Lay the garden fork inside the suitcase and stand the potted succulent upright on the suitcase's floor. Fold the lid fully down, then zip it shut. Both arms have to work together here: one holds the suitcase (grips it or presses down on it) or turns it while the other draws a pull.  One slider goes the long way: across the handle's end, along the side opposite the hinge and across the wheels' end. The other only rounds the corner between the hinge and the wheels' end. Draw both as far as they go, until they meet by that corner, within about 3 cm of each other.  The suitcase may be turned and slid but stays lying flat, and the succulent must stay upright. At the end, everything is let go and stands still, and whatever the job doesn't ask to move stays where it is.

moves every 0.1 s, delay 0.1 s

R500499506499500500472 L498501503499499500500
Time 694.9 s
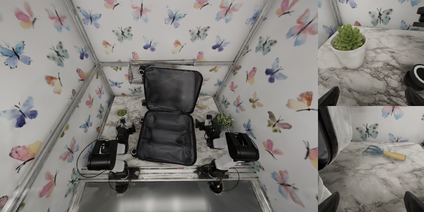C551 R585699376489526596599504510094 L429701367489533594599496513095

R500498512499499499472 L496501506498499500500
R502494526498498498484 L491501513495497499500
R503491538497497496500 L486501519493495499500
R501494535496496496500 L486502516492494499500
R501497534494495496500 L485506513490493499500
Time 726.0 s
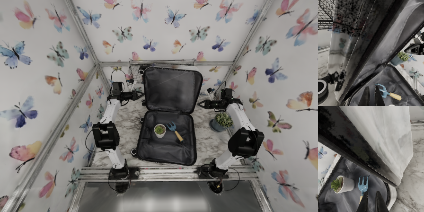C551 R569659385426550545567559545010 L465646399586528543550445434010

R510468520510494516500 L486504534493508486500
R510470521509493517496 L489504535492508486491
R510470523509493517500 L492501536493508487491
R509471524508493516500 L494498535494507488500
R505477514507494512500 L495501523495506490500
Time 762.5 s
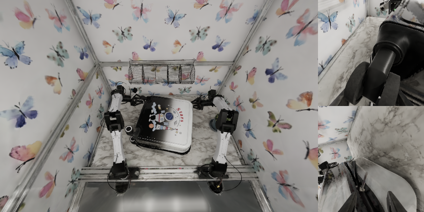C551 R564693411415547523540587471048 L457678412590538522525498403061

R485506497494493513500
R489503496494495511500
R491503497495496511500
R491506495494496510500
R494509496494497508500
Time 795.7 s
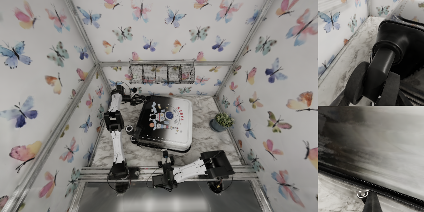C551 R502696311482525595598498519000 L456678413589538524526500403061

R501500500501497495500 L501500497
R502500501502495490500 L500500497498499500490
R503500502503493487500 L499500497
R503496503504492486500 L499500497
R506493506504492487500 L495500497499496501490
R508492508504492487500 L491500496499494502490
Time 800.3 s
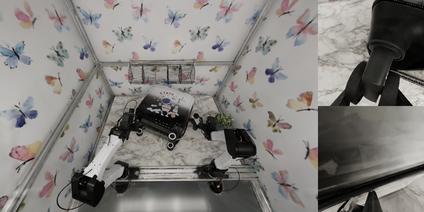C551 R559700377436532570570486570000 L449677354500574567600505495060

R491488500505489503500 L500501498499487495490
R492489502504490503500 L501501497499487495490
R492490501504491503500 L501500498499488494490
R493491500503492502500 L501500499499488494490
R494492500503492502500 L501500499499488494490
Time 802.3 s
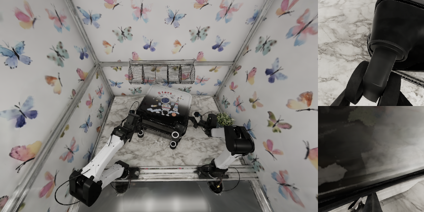C551 R557697379429527564563485576000 L451677350496576564600501505060

L497498504502497499490
L497498504502498500490
R498500496502496500500 L497498504502498500490
R498500493504492500500 L497498504502498500490
R496500488508487498500 L498498504
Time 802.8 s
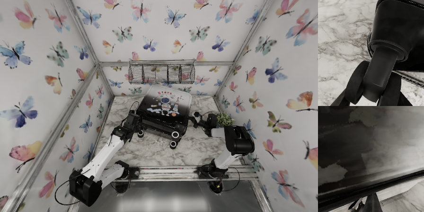C551 R557697379428527564562484577000 L451677350496576564600501506060

R495501485512483496500 L498498504
R495503483515484493500 L498497504502498500490
R494504482517485491500 L498497504503498500490
R494505481518487489500 L498497504503498500490
R494507479518488488500 L498497504
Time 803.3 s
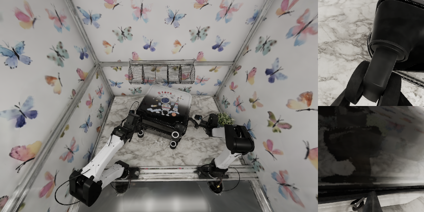C551 R556695375419521555545462581000 L451677350496576564600500506060

R493508477518489487500 L498498504
R492508475517490487500 L498498504
R493509475517491486500 L498498504
R493510476516493486500 L498498504
R494512477515494485500 L498498504
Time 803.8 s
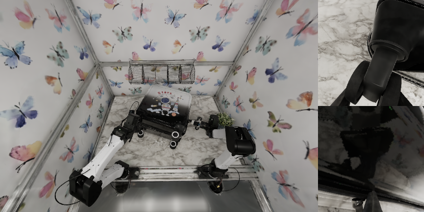C551 R554693370416519550528436571000 L451677350495576564600500507060

R494513477514496484500 L498498504
R494514477513497483500 L498498504
R494516477512499482500 L498498503
R494517477510501480500 L498498504
R494519477509503479500 L498498504
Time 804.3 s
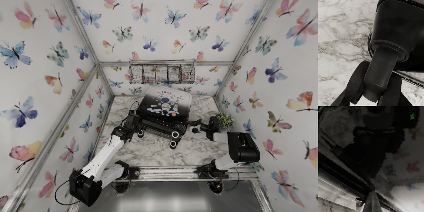C551 R552691364416520551510415551000 L451677350495576564600501507060

R494520475506505477500 L499499504
R493522473504507476500 L499498503
R493523470500508476500 L499498503
R494523470497510476500 L500498503
R496523472495511478500 L501499502
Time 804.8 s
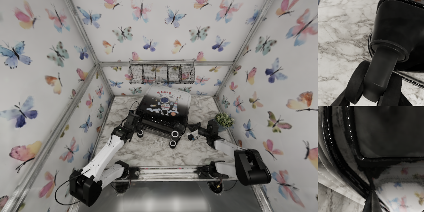C551 R548690355428533561487407535000 L450677351493576565600501509060

R498525474493513479500 L502499502
R499525475493512482500 L503499502
R500525475493511483500 L503499501
R501524476494509486500 L504499501
R501522478495509487500 L504499501
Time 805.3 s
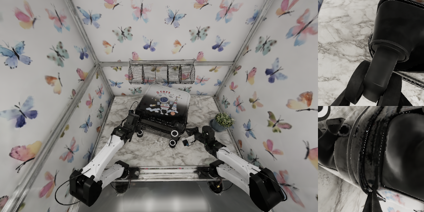C551 R545692347443546568470411535000 L449677351492575565600502510060

R503519482497512489500 L504499501
R511514491501518489500 L504499501
R515511497504522490500 L504499500
R522513502506526489500 L504499500
R524513505508528489500 L504499500
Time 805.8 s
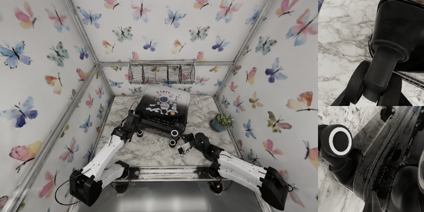C551 R536694337443549566463413532000 L449677351492575565599502510060

R525511507511529489500 L504500500
R523505509513529491500 L504500501
R522503510515529492500 L504500501
R521499512516530494500 L504500500
R520495513517530496500 L504499500
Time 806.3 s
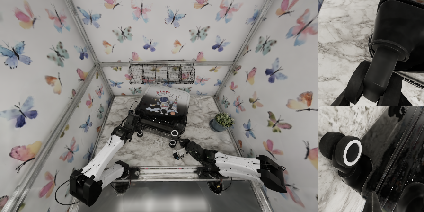C551 R532699331457548577455415528000 L449677351492575565599502510060

R518492514518530499500 L504499500
R515485515520529502500 L504500501
R511481516520528506500 L504500500
R508477516519527509500 L504499500
R507477516517526513500 L504499500
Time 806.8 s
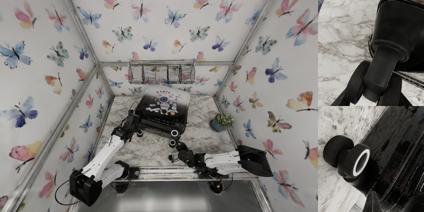C551 R529702330471539588455414523000 L449677351492575565599502510060

R507478515515524516500 L504500501
R507481515512522520500 L504500501
R507482514510520522500 L504499501
R505482515507518525500 L504499500
R504482515505517528500 L504499500
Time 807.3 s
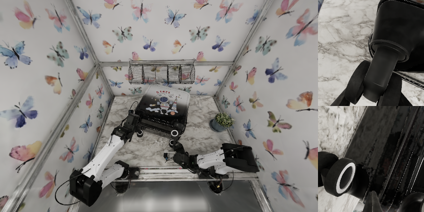C551 R524701331474529592474406522000 L449677351492575565599502510060

R504484515502513528500 L504499500
R504486516500509527500 L504500500
R502489516500509525500 L504500501
R503493516500510521500 L504500501
R503497515501512516500 L504499500
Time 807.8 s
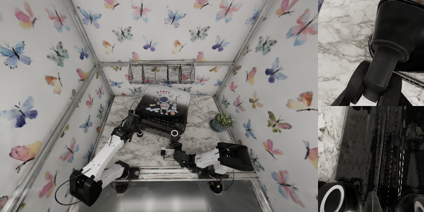C551 R517698333466524591503404526000 L449677351492575565599502510060

R504495515501514514500 L504499500
R504492516502516513500 L504499500
R508491516503516511500 L504500501
R511493516503516509500 L504500501
R514494516503516507500 L504499500
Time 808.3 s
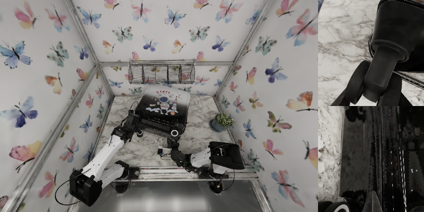C551 R512698333465522591514405528000 L449677351492575565599502510060

R514493517503516507500 L504499500
R515493517503516506500 L504499500
R518494516503515504500 L504500501
R521495515503515503500 L504499501
R522495514503515502500 L505499500
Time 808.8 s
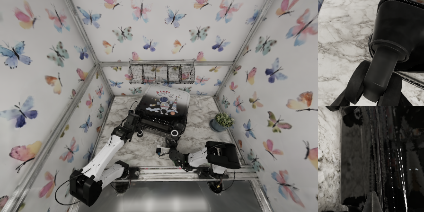C551 R509698334464521591519406529000 L449677351492575565599502510060

R522496514503515502500 L504499500
R522496514503515501500 L504499500
R520496513503514501500 L504499500
R516496509503511500500 L504500501
R512497505502508500500 L504499501
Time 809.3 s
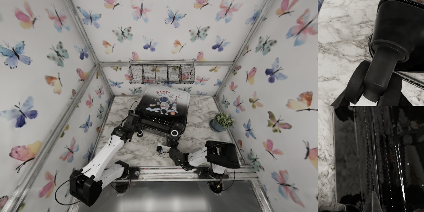C551 R512697337471519594523406526000 L449677351492575565599502510060

R509498503502506499500 L504499500
R506499502501504499500 L504499500
R503500501 L504499500
L504499501
L504500501
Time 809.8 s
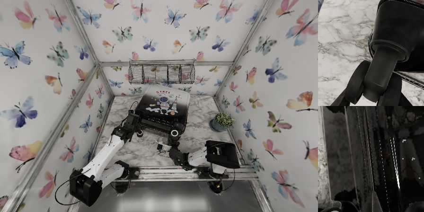C551 R514696338477517596525406523000 L449677351492575565599502510060

L504499500
L504499500
L504499500
L504500501
L504500501
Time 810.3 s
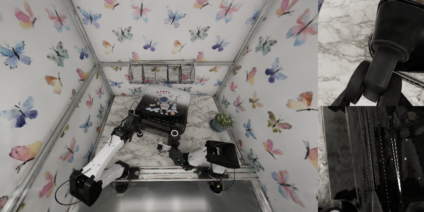C551 R515697337477518596524406523000 L449677351492575565599502510060

L504500500
R494500493 L504499500
R490500487 L504499500
R488496477500495497500 L504500501
R488493469500492494500 L504499501
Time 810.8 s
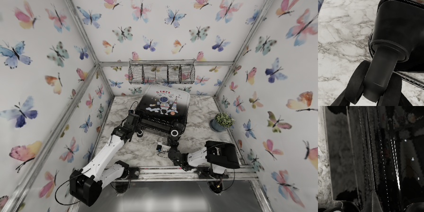C551 R512696336476518595524406524000 L449677351492575565599502510060

R496489469499488490500 L504499500
R502482472499486489500 L504499500
R512483481498484487500 L504499500
R519493485496480482500 L504499501
R529506492494478479500 L504500501
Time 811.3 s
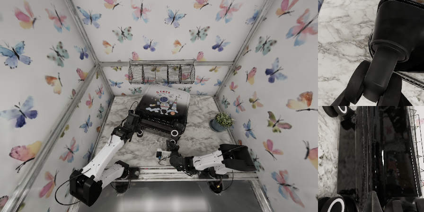C551 R512688325461522589512405528000 L449677351492575565599502510060

R534514498492477479500 L504499500
R538521503492477482500 L504499500
R537527502491476484500 L504499500
R523527496492479487500 L504500501
R517525493493478490500 L504500501
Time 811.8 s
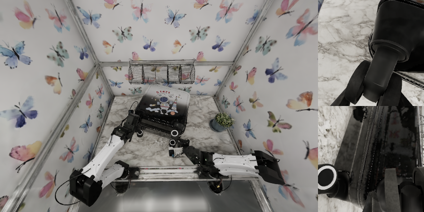C551 R529688331451534580495407537000 L449677351492575565599502510060

R517524493494477493500 L504499500
R524524497494478495500 L504499500
R523518495496477498500 L504499500
R514510494499475500500 L504500501
R509506495501474501500 L504500501
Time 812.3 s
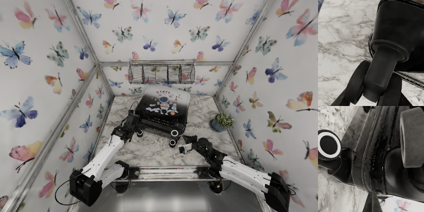C551 R541691336444538573490409540000 L449677351492575565599502510060

R506501497503473502500 L504499500
R505494499505472504500 L504499500
R501488507507473505500 L504499500
R498478516511473506500 L504500501
R495470521514475506500 L504500501
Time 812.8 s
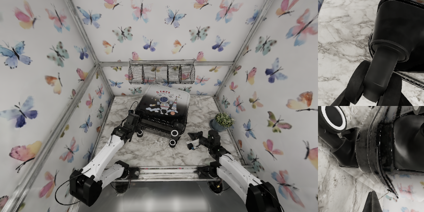C551 R552694344432540561486411543000 L449677351492575565599502510060

R495473526515478506500 L504499500
R496480528514480506500 L504499500
R496485526512483505500 L504499500
R499487528511484506500 L504500501
R500486527511484508500 L504500501
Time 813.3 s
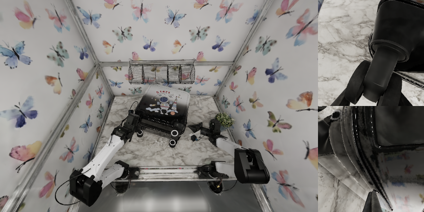C551 R553692357422533552486408536000 L449677351492575565599502510060

R499488519509486507500 L504499500
R498491514508487507500 L504499500
R497493510507488507500 L504499500
R497495510506489507500 L504500501
R497499508505491506500 L504500501
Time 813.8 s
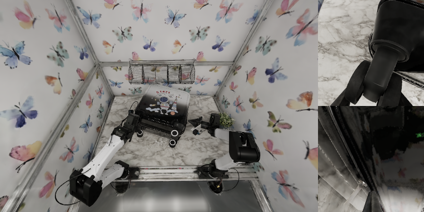C551 R555692370414524546490405530000 L449677351492575565599502510060

R496500504505492506500 L504500500
R496501502505493505500 L504499500
R496501501504494505500 L504499500
R497497500504494504500 L504499501
R496497499503495503500 L504500500
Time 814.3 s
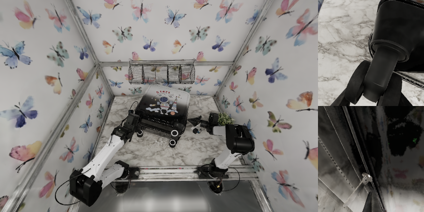C551 R555695373412519543492404526000 L449677351492575565599502510060

R495500497502495503500 L504499500
R494504496501496502500 L504499500
R495505495500496502500 L504500501
R496502494500496502500 L504500501
R496500493500496502500 L504499500
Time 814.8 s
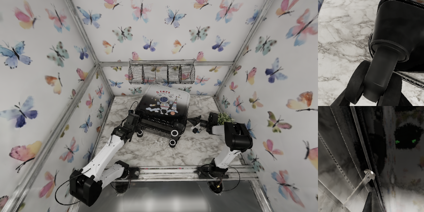C551 R555695374412518543492403524000 L449677351492575565599502510060

R496500493500496502500 L504499500
R496500493499496502500 L504499500
R496501493499496502500 L504500501
R496501493499497502500 L504500501
R497501494499498502500 L505499501
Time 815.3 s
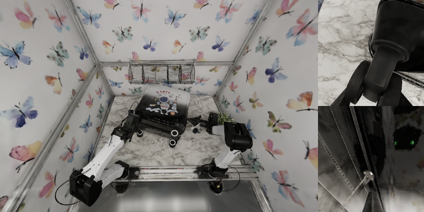C551 R554695373411516542493403523000 L449677351492575565599502510060

R498501496 L504499500
R498502496 L504499500
R499503498 L504499500500503499490
R499502498 L504499501
L505499501
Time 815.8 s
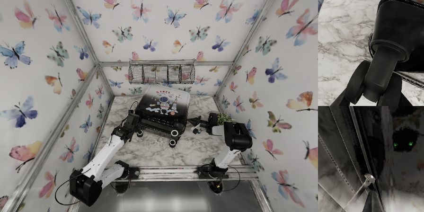C551 R554695372410515541494403524000 L449677351492575565599502510060

L504499500
L504499500
L504499500500503499490
L505499501
R496500499502500499500 L505500501
R491501496505499498500 L504499500
R491501491508499497500 L504498500
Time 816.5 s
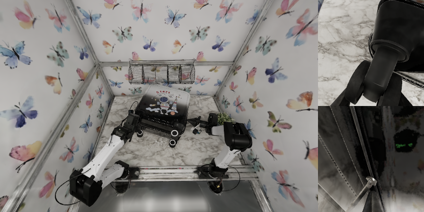C551 R552696371409515539494403523000 L449677351492575565599502510060

R494500489511500496500 L504499500
R497498488512502496500 L504499500
R495495485512501496500 L504499500
R493492482510500496500 L505500501
R493491482508500497500 L504500501
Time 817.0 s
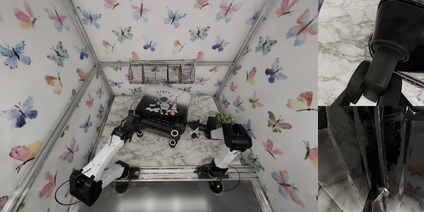C551 R550698365410515540491402518000 L449677351492575565599502510060

R492491482505500497500 L504499500
R492492482503501497500 L504498500
R493493482501501497500 L504499500
R493496481499501496500 L505499501499503499490
R494499482497503495500 L504500501
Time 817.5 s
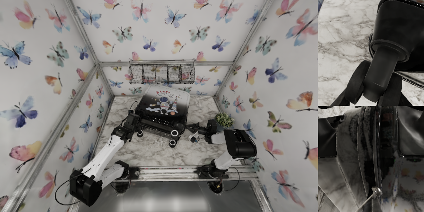C551 R547696358411517541488402515000 L449677351492575565599502510060

R495501484496504495500 L504499500
R496502487496505495500 L504497500500503499490
R498503491496505495500 L504498500500503499490
R498503492496506495500 L504498500500503499490
R498503491495506495500 L504498500
